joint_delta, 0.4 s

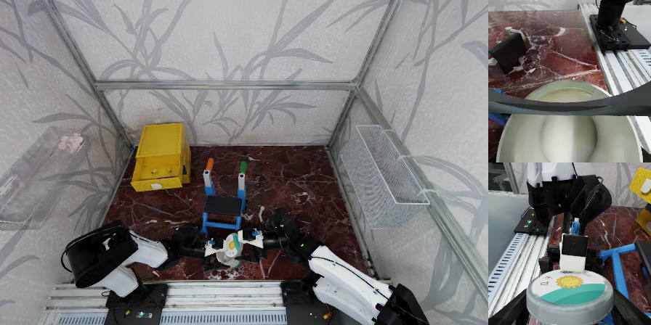R joints 39 50 22 -6 -46 -30, 123 -50 168, 0 93 -37, 100 3 8, 79. L joints -50 92 15 45 36 20, 125 -6 55, -3 -90 -43, -100 3 1, 78. Camera -119 -61 903, 63 -1 -77, -1 -100 1

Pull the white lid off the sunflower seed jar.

R499510481432553502494 L501501501506502501494
